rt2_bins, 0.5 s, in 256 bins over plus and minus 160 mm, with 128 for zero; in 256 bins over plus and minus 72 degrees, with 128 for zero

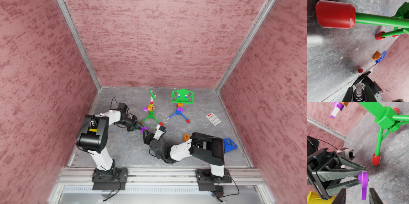R 242 104 104, 84 49 -23, 11 -58 -81, 33. L 286 138 81, 0 -80 -60, 51 -52 69, 16. Camera -120 75 863, 63 -2 -78, 0 -100 3

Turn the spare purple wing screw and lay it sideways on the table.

0 128 128 127 128 128 128 167 128 128 128 129 128 128 255
